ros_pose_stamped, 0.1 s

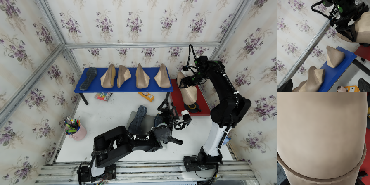R 440 -290 222, 32 23 -92, 32 -94 -12, 76. L 257 -124 273, 92 -34 21, -6 -62 -78, 94. Camera -74 83 789, 64 -6 -76, -8 -100 1
right_pose: {position: {x: 0.4401, y: -0.2902, z: 0.2218}, orientation: {x: -0.968, y: -0.149, z: -0.178, w: 0.090}}
right_gripper: {position: 0.0760}
left_pose: {position: {x: 0.2567, y: -0.1242, z: 0.2732}, orientation: {x: -0.505, y: 0.376, z: -0.746, w: 0.217}}
left_gripper: {position: 0.0945}

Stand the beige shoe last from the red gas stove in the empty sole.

right_pose: {position: {x: 0.4199, y: -0.2372, z: 0.2972}, orientation: {x: -0.947, y: 0.008, z: -0.239, w: 0.214}}
right_gripper: {position: 0.0346}
left_pose: {position: {x: 0.2567, y: -0.1242, z: 0.2732}, orientation: {x: -0.506, y: 0.376, z: -0.745, w: 0.218}}
